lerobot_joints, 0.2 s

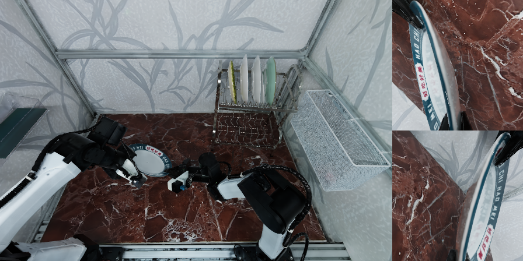R joints 38 105 39 54 -42 -62, 277 53 144, 16 97 -15, 61 2 80, 6. L joints -25 77 77 -67 3 106, 263 170 221, 31 -21 -93, -68 63 -36, 6. Camera -49 -59 799, 64 0 -77, 0 -100 0
{"right_j1.pos": 38.0, "right_j2.pos": 105.3, "right_j3.pos": 39.5, "right_j4.pos": 54.0, "right_j5.pos": -42.3, "right_j6.pos": -61.5, "right_grip.pos": 6, "left_j1.pos": -25.3, "left_j2.pos": 76.5, "left_j3.pos": 76.7, "left_j4.pos": -67.4, "left_j5.pos": 2.9, "left_j6.pos": 105.8, "left_grip.pos": 6}

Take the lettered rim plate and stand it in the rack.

{"right_j1.pos": 37.8, "right_j2.pos": 105.2, "right_j3.pos": 39.2, "right_j4.pos": 53.6, "right_j5.pos": -42.7, "right_j6.pos": -62.4, "right_grip.pos": 0, "left_j1.pos": -25.3, "left_j2.pos": 76.2, "left_j3.pos": 76.6, "left_j4.pos": -66.8, "left_j5.pos": 2.9, "left_j6.pos": 105.6, "left_grip.pos": 43}
